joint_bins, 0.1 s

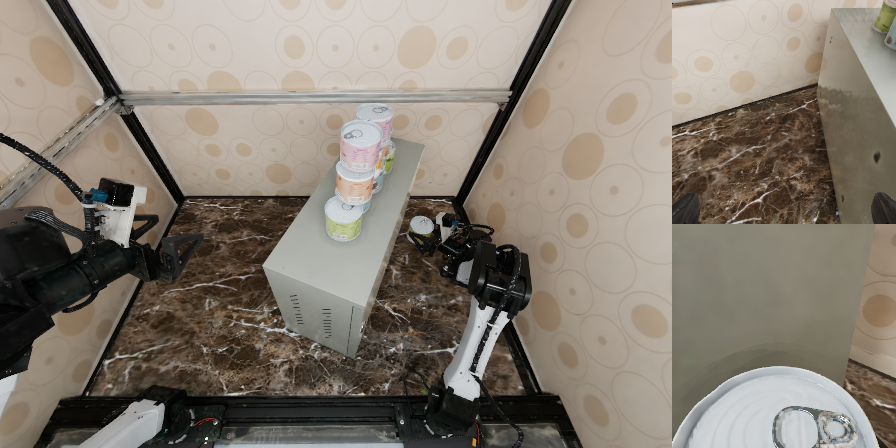R joints -23 132 64 66 -68 -2, 505 -347 103, 71 71 -1, 70 -71 -2, 75. L joints -10 52 87 -57 14 6, 245 221 428, 84 -38 -38, -41 -91 0, 97. Camera -57 -59 799, 64 -1 -77, -2 -100 0

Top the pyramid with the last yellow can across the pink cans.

125 114 126 114 127 127 153 128 128 128 128 128 128 254
